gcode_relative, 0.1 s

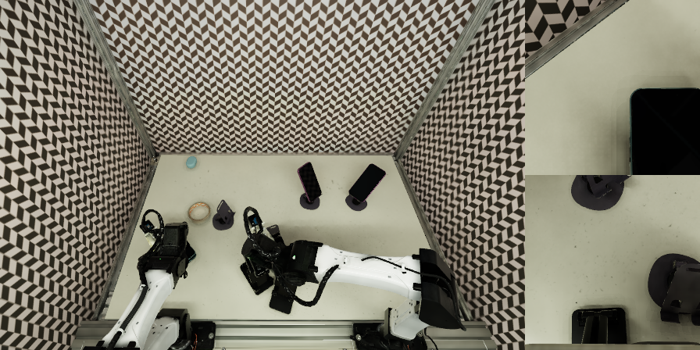R 206 78 175, 58 35 -74, 51 -86 -2, 71. L 233 397 102, 49 57 -66, 73 -68 -4, 93. Camera -112 63 905, 63 0 -78, 0 -100 0

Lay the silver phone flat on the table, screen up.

T1 G91 G1 X10.9 Y-9.2 Z5.5 A-0.7 B2.7 C-1.1 S56.9
T2 G91 G1 X-0.3 Y0.1 Z-0.5 A0.1 B-0.1 C-0.1 S93.6
